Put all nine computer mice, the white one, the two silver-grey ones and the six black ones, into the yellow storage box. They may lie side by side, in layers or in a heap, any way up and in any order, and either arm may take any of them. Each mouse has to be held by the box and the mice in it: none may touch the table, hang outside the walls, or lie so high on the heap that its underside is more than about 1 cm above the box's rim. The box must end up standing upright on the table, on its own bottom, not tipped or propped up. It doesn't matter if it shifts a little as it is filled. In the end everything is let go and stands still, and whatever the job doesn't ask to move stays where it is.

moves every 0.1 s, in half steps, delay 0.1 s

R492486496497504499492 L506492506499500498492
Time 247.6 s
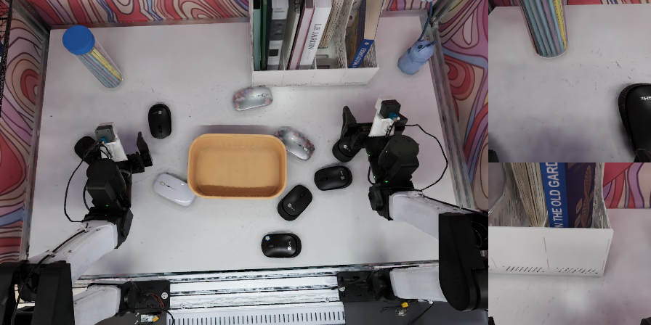C577 R575688327494528596600500506092 L422693312481541589598508517092

R484474491496508501492 L511482509496500498492
R482466483487516502500 L517476515491500497495
R485464481481524503500 L522462522488498493500
R494476477470534506500 L526462521483498492500
R500490471460540505500 L526476514474496491500
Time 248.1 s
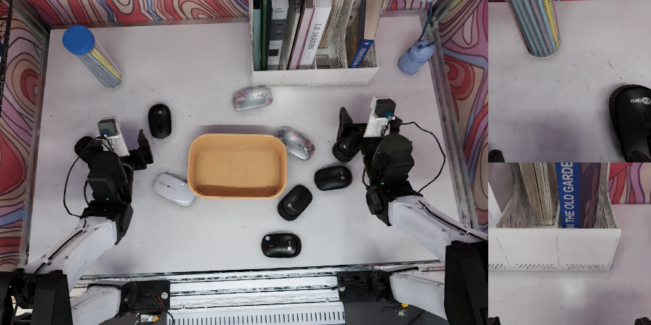C577 R569683324499535594600501501085 L426690314484546587599507515084

R505508461454544507500 L526488507466494492500
R508514454450546507500 L527494504460494491500
R513518448450548507500 L527494501457494490500
R514516445450548507500 L526498499455494489500
R514514442452548511500 L528508496450494490500
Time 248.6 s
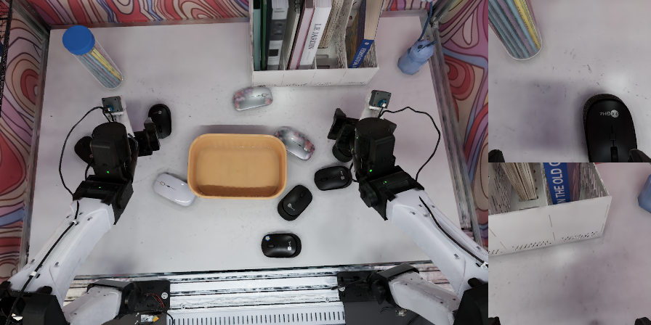C577 R566682319515559579598503478085 L432684319487562577599503514084

R512516442452548511500 L532516491448494491500
R512522442452548511500 L534516487448496491500
R509522438453546512500 L534514487450498490500
R511518437454546514500 L532512486452498489500
R511514440455546516500 L531512484455498489500
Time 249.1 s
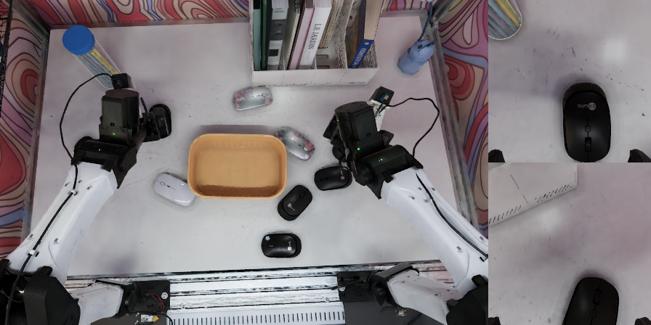C577 R566684312526579555589503454085 L439684322490581558599502515084

R504514445459542518500 L529514483457498490500
R502516446460540519500 L528516481458500492500
R502520448464534519500 L524520482464500493500
R502520456469530518500 L519522482469500494500
R507520467477522513500 L512524482478498496500
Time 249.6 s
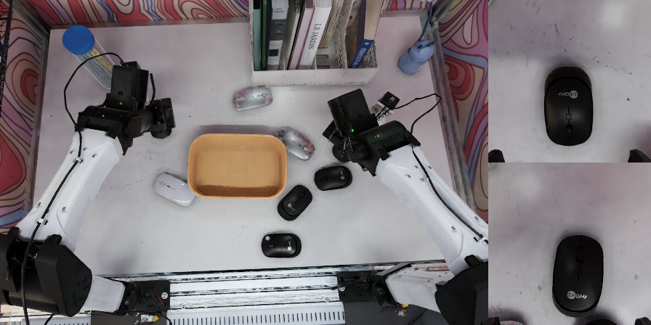C577 R565687305525591532577502436085 L443686322494591541599500514084

R507518478484514508500 L508522487483498497500
R507516488491508504500 L504518492489498498500
R506512491493506500500 L503512498493498497500
R507514496494504499500 L503510505
R508518497 L503510508
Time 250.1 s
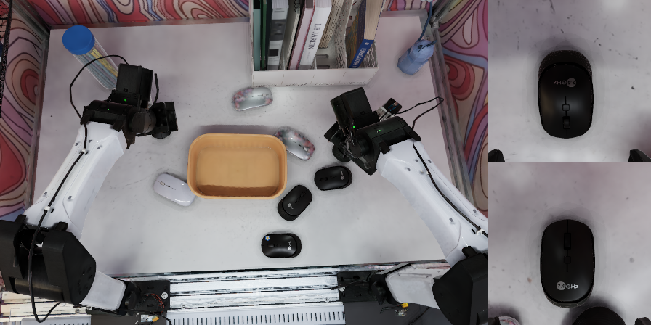C577 R565689303524594527573501432085 L444690320495594535599500515084

R509516499 L503510508
R508514497 L503506508
R507510496 L503500508
R506508494 L503498508
R506508494 L502498506
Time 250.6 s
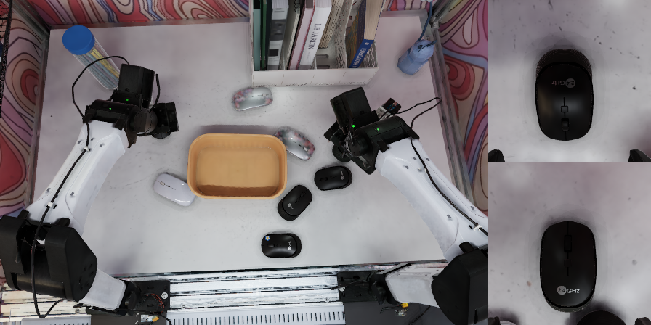C577 R565690304523594527573501431085 L444691320495594534599500515084

R506508494 L502498506
R506506494 L503498505
R506504494 L503498505
R504502495
R504502495
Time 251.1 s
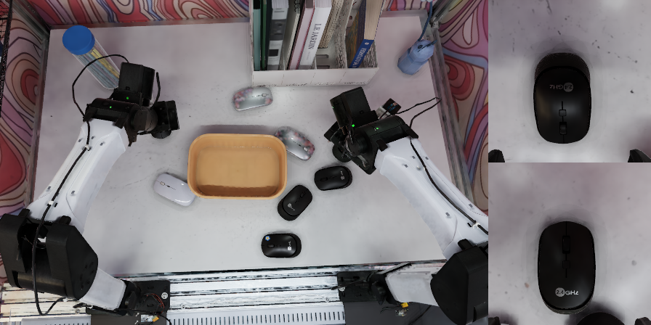C577 R566691304524594525572500431085 L444691322495594534599499515084

R504500495
R502500496
hold
hold
hold
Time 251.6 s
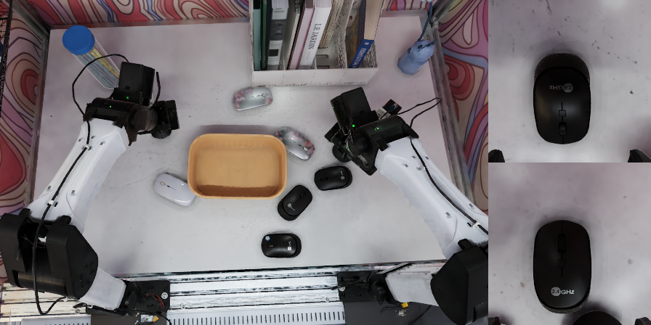C577 R566691303524594524572499431085 L444691321495594534599499516084

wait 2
R504516502
R509532506497500499500
R514554514
R513568527
R509568532507496503500
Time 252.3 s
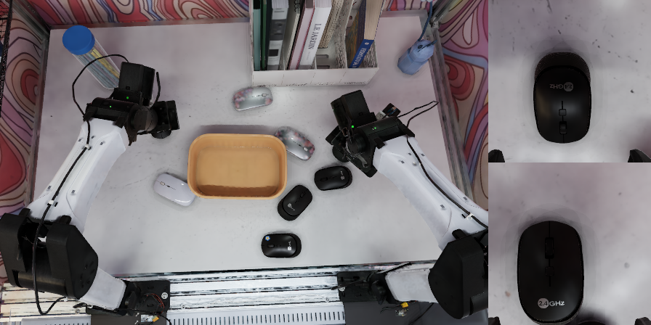C577 R569699302526594520570495429085 L444691321495594534599500516084

R503564537509494503500
R497546538512492504500
R496542529507492503500
R495526525507494503500
R493512526509494503500
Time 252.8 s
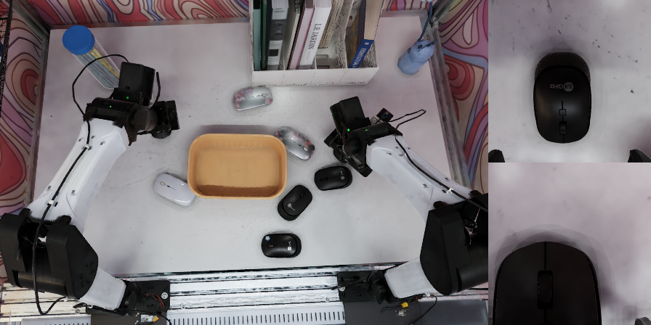C577 R570709305526594521571496430085 L444691321495594534599500516084

R493508522509496503500
R496508515507496503500
R495508511
R497506507
R498506504
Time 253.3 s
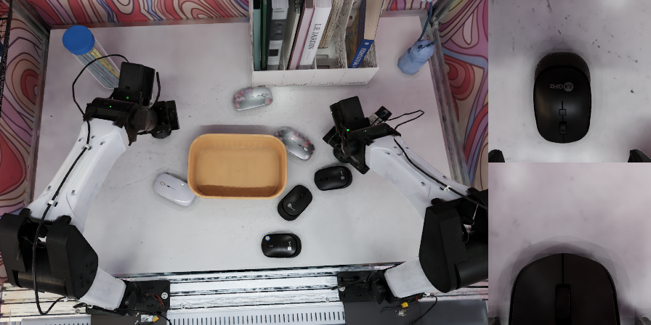C577 R570710308525594525572500430085 L444691321495594534599500516084

R498506504
R498506504499496503460
R498506501498496501460
R499506498498498501460
R499506498498498501460
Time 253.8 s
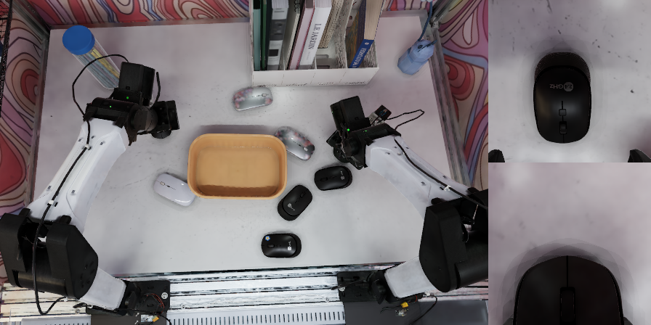C577 R570710308524593526573500431059 L444691321495594534599500516084

R499506498498500501460
R499506498498500501460
R499506498
R499506498
R497482502501500502490
R496460505504500502490
R496434505
R493408507505498504490
R472388502510494501490
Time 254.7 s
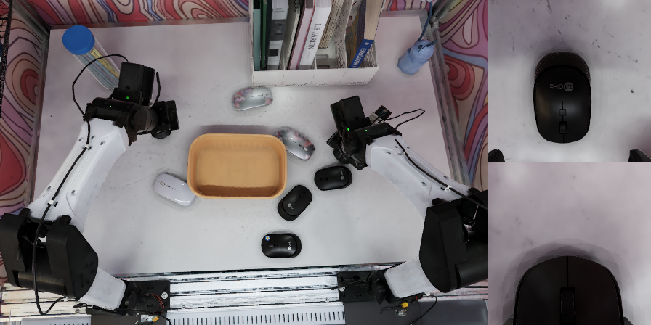C577 R570708307524594523573498432059 L444691321495594534599500516084

R451380494513490498490
R433396479508484497490
R422414470504480495490
R434428469504482495490
R437432470504484495490
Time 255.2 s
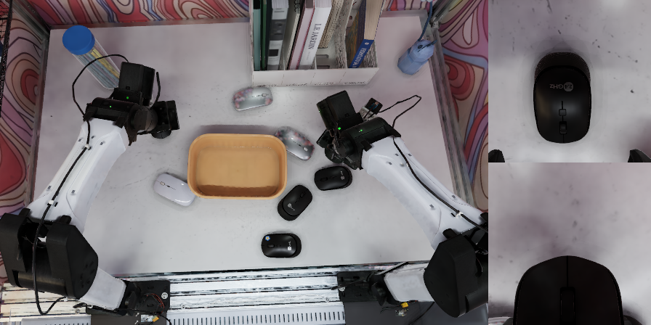C577 R557695303520594526581499442059 L444691321495594534599500516084

R433432472507482496490
R427428474508482497490
R448438484509488499490
R450442483509488499490
R445446479508484497490
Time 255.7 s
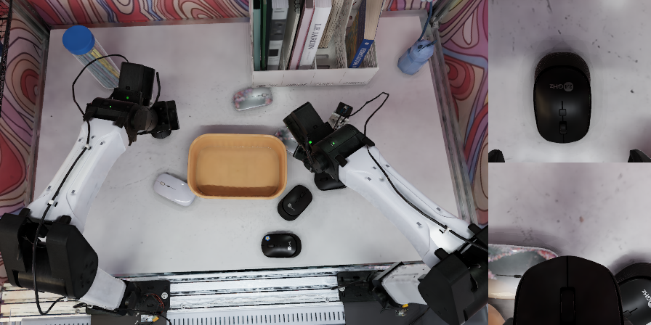C577 R543690297517595527589497454059 L444691321495594534599500516084

R430444474508480497490
R440450482509484499490
R445456482508484497490
R443460480507484496490
R437458477506482494490
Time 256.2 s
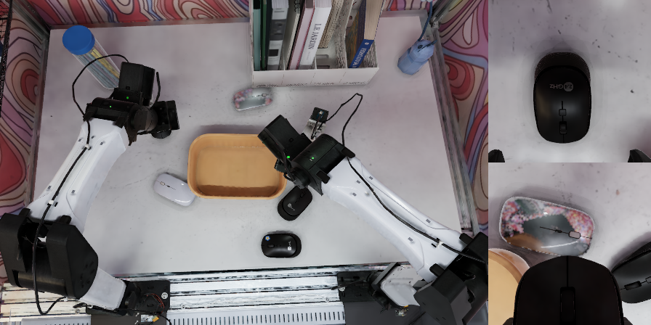C577 R531685292514595529595496468059 L444691321495594534599500516084

R423454474507476496490
R426454475507474496490
R450460483508480494490
R456466484507480493490
R462470487507480493490
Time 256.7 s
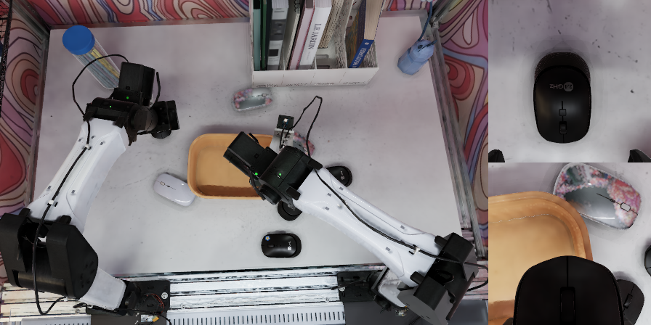C577 R517682286510595530599495484059 L444691321495594534599500516084

R464470493508482494490
R465472494509484496490
R470474498508486497490
R474474501508488497490
R483480507508492497490
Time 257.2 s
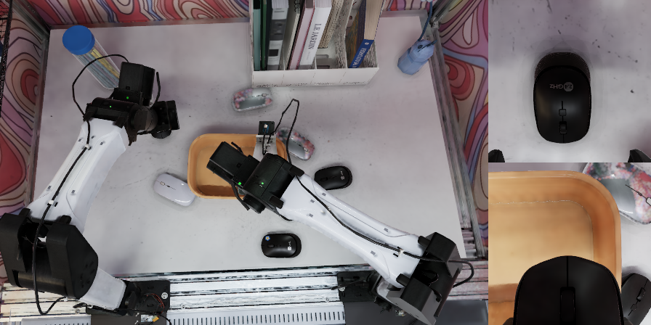C577 R510682284509595531600492494059 L444691321495594534599500516084

R492484510509494499490
R497488514509498499490
R499486513509498499490
R497492514509498499490
R497496517510498501490
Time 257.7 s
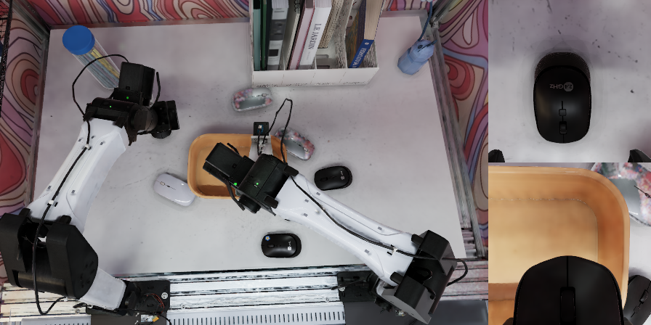C577 R510683284510595530600491497059 L444691321495594534599500516084

R496496515510500501490
R496492512510500501490
R497488514510500501490
R499484513510500501490
R499484510509500499490
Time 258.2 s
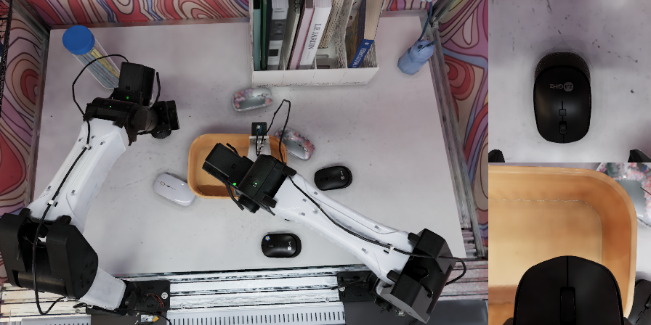C577 R509684284509595531600492498059 L444691321495594534599500516084

R501484509509500499490
R501486509507500500490
R500486507
R498488504
R495488503
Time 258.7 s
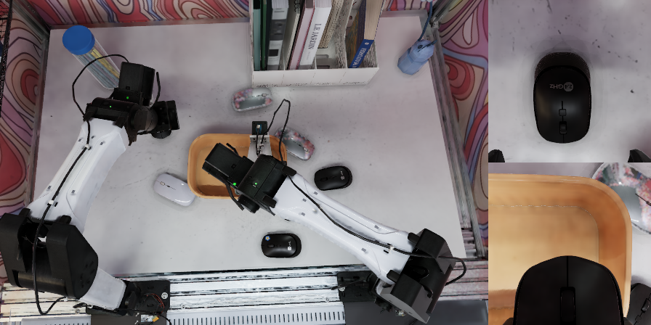C577 R510684285510594533599490497059 L444691321495594534599500516084

R497488502
R497490502
R496490501
R496490501
R497492502
R498494501
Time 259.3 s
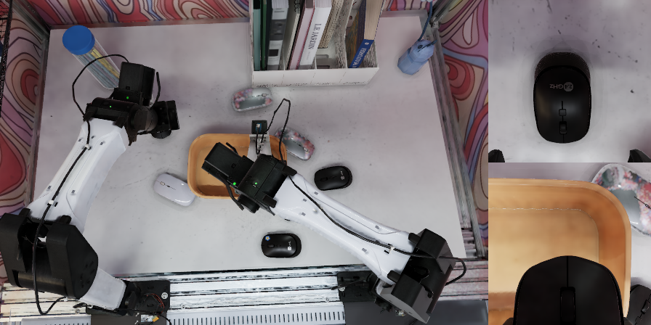C577 R509683286510594534600491497059 L444691321495594534599500516084

R500496500
R499496498
hold
hold
hold
hold
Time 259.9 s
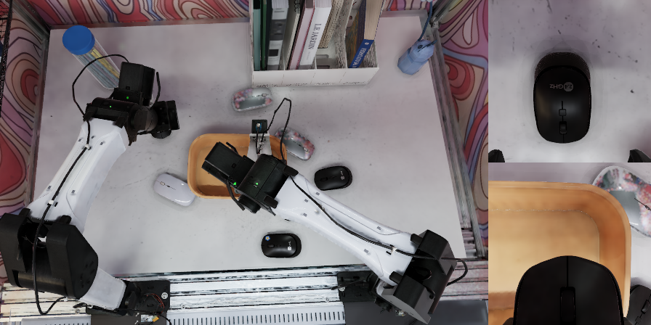C577 R509682286509593534600491497059 L444691321495594534599499516084

hold
R505516504497502499490 L495516503
R509532511493502497490 L493534507498500501500
R512560518491500497490 L491558516
R517588525486498497490 L487578521497498502500
R513588516485498496490 L487566513
R506602513484496494490 L487564513
R499608513483494497490 L488558515
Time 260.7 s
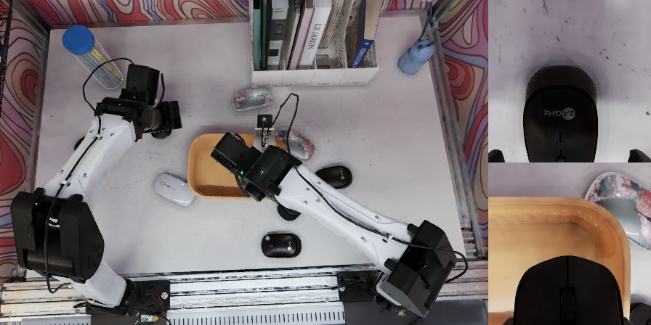C577 R512689291509594532600491496059 L444702325495594532599500517084

R500592507486494497490 L489546512
R503592505486496497490 L489544505501500502500
R501586504490496499490 L491538501
R498582501490496499490 L491532501
R502580499489498498490 L492530498
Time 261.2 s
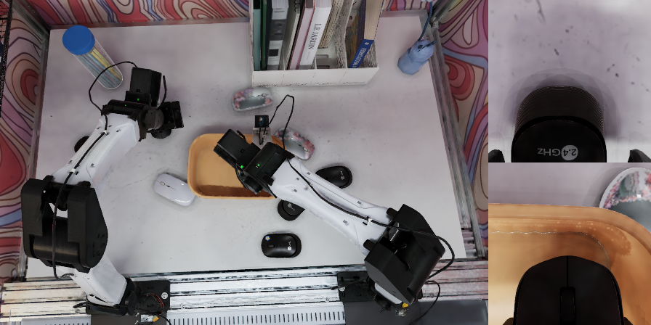C577 R511700294508595530600492499059 L443707328495594535599499517084

R502564496490498499490 L492528496498500501500
R503552493492500498490 L492524491
R505544489492500498490 L492522491
R507542488491500497490 L491520489
R508542487489500495490 L491520489
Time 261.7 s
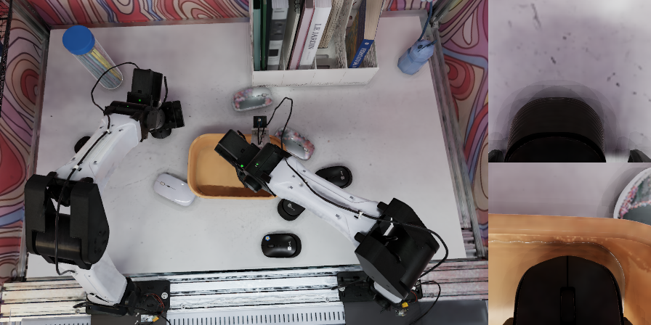C577 R510703295506595531600494500059 L443709329495593536599499517084

R510542486489500495490 L491518487
R511538488491500494514 L491518487497500502460
R508524490493500497509 L492516488497500502460
R503508498497500499508 L496508493498500501460
L496506493498500501460
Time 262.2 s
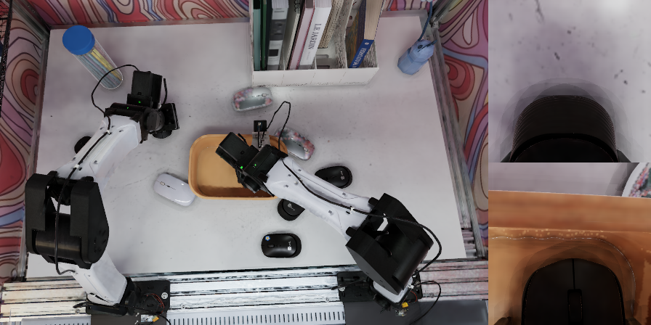C577 R511708293508596527600492500068 L443710328495593535599499517059

L496506493498500501460
L496506493498500501460
L496506493
R495476496501500502500 L496506493
R491450494504502502500 L496506493
R489422491505502504500 L497482495
R487394492506502506500 L496456498503500501490
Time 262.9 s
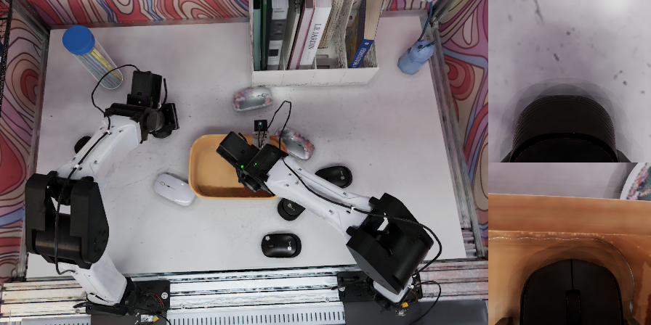C577 R512707293509596526600491500068 L443710329495593536599499517059

R488374489509502506500 L496430498
R491366482508502504500 L498406497
R502388467503494501500 L506388494
R513414455499486498500 L516376494510498501490
R523436448499476496517 L525384483510500501490
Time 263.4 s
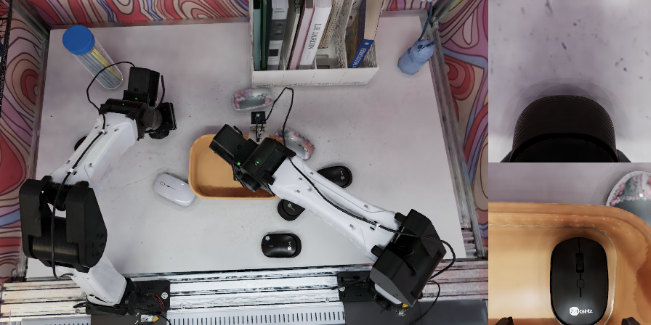C577 R509689291505596528600494502068 L442703326494594532599500517059

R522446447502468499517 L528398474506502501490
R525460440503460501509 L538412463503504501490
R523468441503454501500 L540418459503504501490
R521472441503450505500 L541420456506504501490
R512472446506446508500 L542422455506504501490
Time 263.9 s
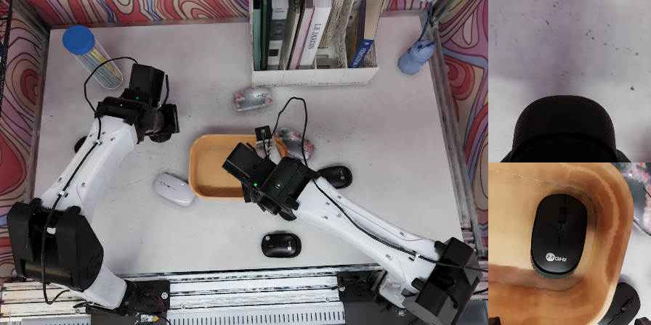C577 R516685280503596527597491524084 L448694319495595530599502512039

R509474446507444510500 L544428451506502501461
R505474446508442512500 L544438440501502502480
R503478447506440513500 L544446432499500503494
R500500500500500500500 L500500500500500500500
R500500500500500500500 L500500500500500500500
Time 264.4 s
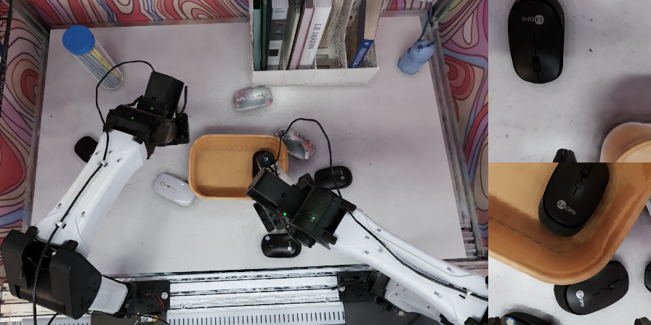C577 R521683270492596526586493551084 L458686311496595531600502505000

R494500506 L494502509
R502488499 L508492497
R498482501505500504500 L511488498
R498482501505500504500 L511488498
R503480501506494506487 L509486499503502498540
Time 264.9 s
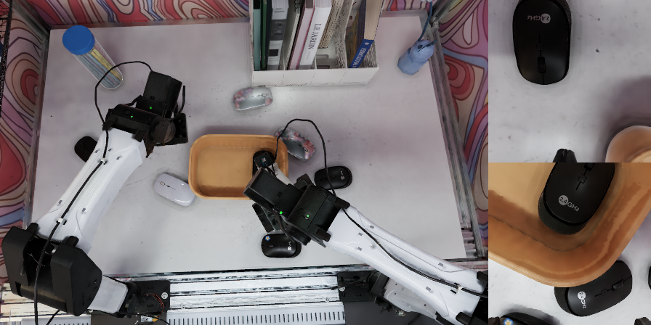C577 R521686270495597524587492549084 L455688313495595530600503508000

R508480502506488506487 L507486500503502498540
R513480501508478504493 L507484503503502498540
R513482506507470503500 L503482505503502498540
R513482506507462503500 L500482507503502498538
R511482505508454504500 L499478510503502498519
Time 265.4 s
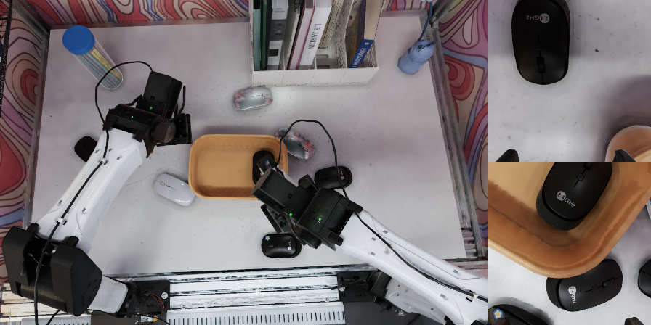C577 R524684270492596525580491559072 L455688313495595530600503507080

R511484502508448504500 L501476512
R509484503508444504500 L498474516505500497500
R508484504508442504500 L495474518505500497500
R508484504508440504500 L492476517
R508484502509438506500 L492476517
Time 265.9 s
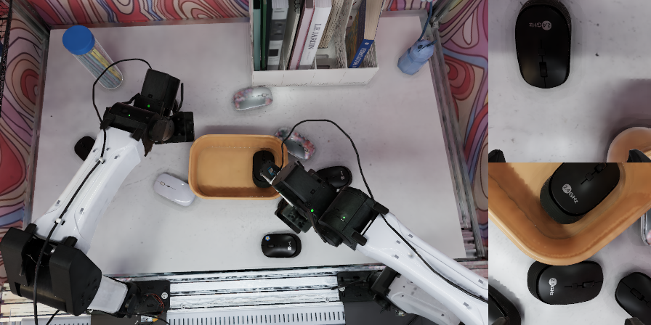C577 R529683271485596525559489580072 L454687314495595531600503507083

R508484502507436507500 L492476517504502495500
R507486500507436507500 L492478517
R504486499507436507500 L492478517
R505490497507434507500 L494476521
R505488497506434508500 L496478519505502497500
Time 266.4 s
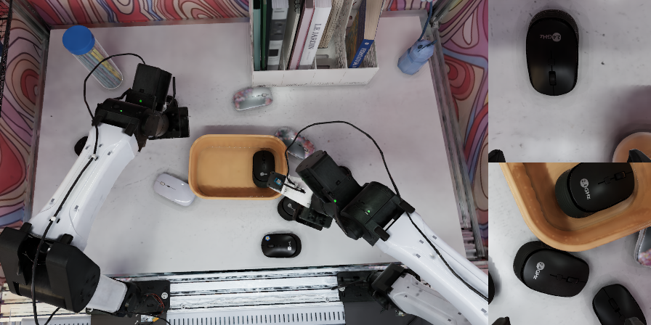C577 R533682272477595520529487595072 L452685317496595532600502506083

R505488497507434510500 L495480518
R504490492506434508500 L492480517
R507490488504434509500 L492478520
R507492486503434508500 L493478522504500495500
R509492484501434509500 L493480519
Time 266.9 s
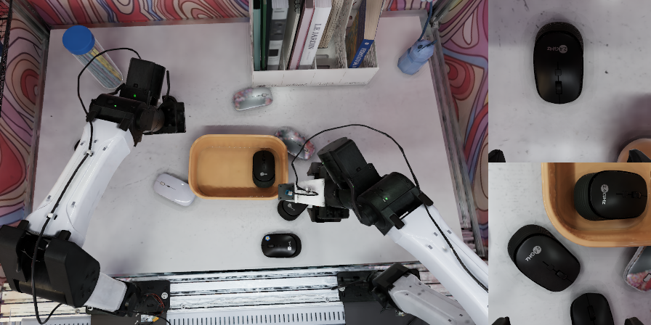C577 R537681274469594514496484599072 L450684319496594533600502506083

R506492484501432509500 L495482518
R504492485499432510500 L495484518
R501490487499432510500 L495486518505502497500
R499486488501434512500 L495488518
R498486487499436513500 L495488518
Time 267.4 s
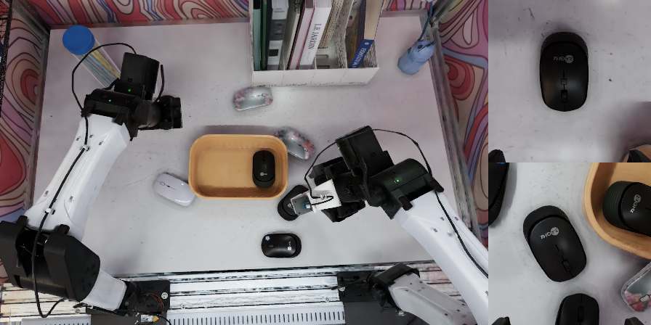C577 R541682274464593502461483590072 L448684321497594534600501506083

R498490482498440511500 L497492521
R498492482496444512500 L498496523505502497500
R496496479496450512500 L499498524505502497500
R493498478495458511500 L501500526507500496500
R488500479497470509500 L502500525507500496500
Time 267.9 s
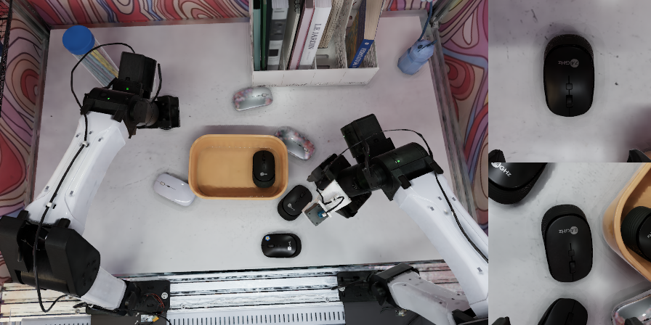C577 R542684273463592491435481574072 L446686323497594533600501505083

R486502483496482508500 L504502524507500496500
R484504484496490508500 L504504521505500497500
R486506486493494507500 L504502517
R484510487493496507500 L503504515
R481512489494498506500 L501504516505500497500
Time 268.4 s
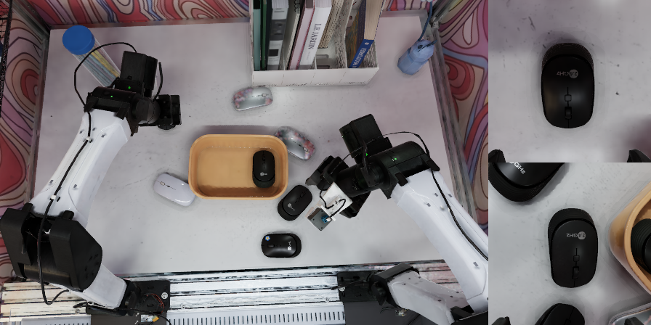C577 R542685273463592489431480570072 L447688325497594534600501506083

R482510488494498506500 L501502516505500497500
R485504488494498506500 L501502512
R486500490494500506500 L502500506
R488500489493500504500 L501500504
R489500488492500506500
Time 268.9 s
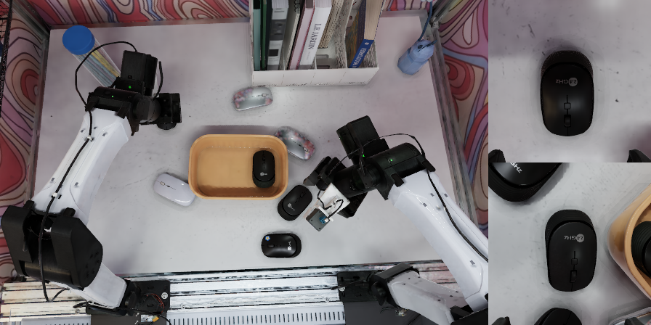C577 R541686273462592490430479568072 L447689326497593536600501506083

R488500486492500506500
R491500487492500503500
R495498489494500502500
R497500492
R501500494
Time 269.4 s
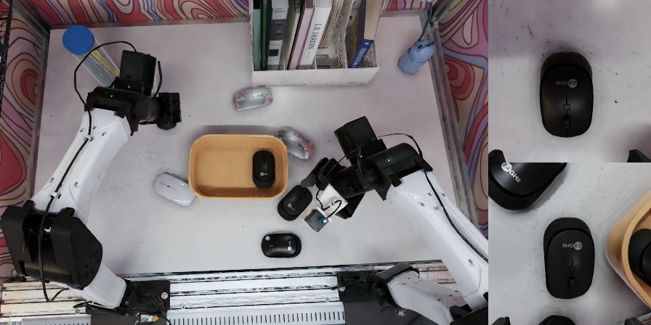C577 R539686272460591488430479569072 L447689327498593536600500506083

R502500496
hold
hold
hold
hold
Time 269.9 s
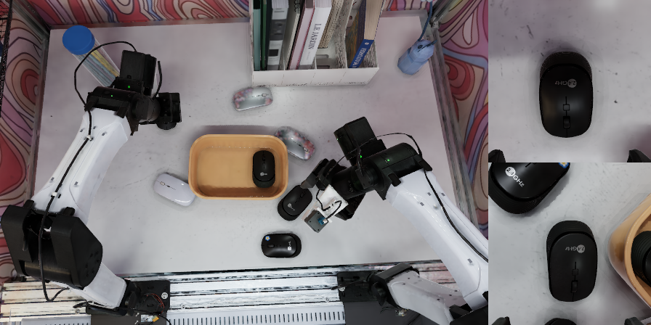C577 R540686271460591487431480569072 L447689327498593536600500506083

hold
L502518506497500499500
L501536512
L500562522
L498574530498498501500
L500556522
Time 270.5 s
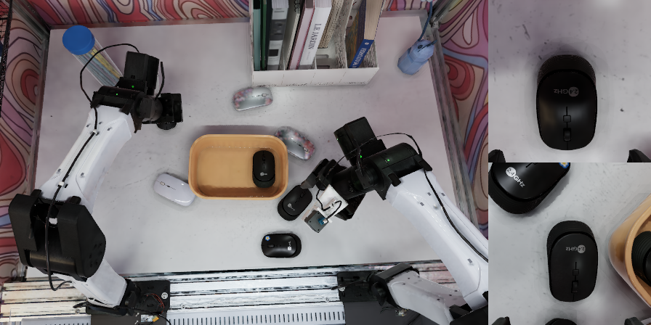C577 R540686271460591487431480569072 L446697329498594534600500506083

L500554522
L501550523
L501548523
L499548517504500499500
L499532510
